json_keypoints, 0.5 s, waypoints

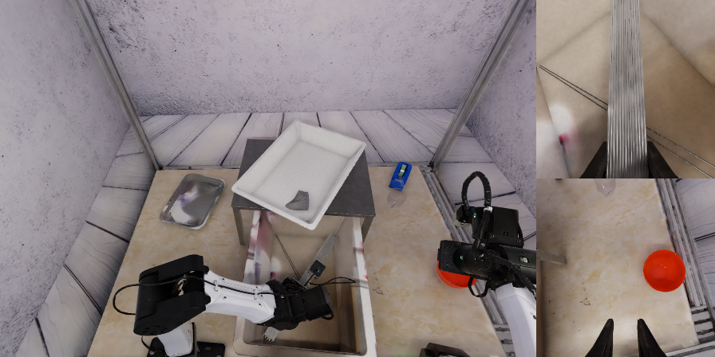R 220 -336 224, 51 -7 -86, -14 -99 0, 24. L 189 12 46, 65 -17 -74, -49 -84 -24, 29. Camera -150 43 883, 67 9 -74, 9 -100 -4
{"right": {"points": [158.3, -327.3, 326.7, 222.9, -314.1, 224.1, 216.8, -357.8, 224.1]}, "left": {"points": [111.2, 31.9, 135.5, 176.7, -8.8, 40.3, 200.9, 32.2, 52.0]}}

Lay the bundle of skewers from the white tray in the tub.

{"right": {"points": [158.2, -327.3, 326.7, 222.9, -314.1, 224.1, 216.8, -357.8, 224.1]}, "left": {"points": [112.2, 35.9, 130.7, 189.4, 12.7, 41.2, 198.5, 29.5, 47.0]}}
